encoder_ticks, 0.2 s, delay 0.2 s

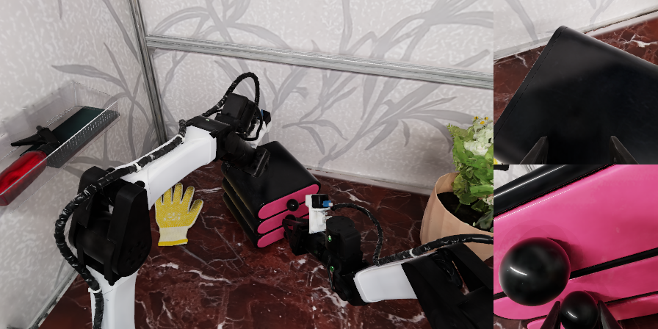R joints 38 124 61 48 -10 18, 431 59 90, 65 71 -27, 62 -71 -34, 31. L joints -14 108 99 -40 4 4, 492 172 214, 60 -22 -76, -33 -94 2, 50. Camera -110 29 760, 72 20 -66, 27 -96 0
2475,3464,2741,2592,1939,2253,31,1894,3282,3172,1590,2094,2088,50

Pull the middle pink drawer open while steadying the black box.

2471,3470,2754,2589,1939,2250,0,1892,3281,3124,1641,2084,2088,50
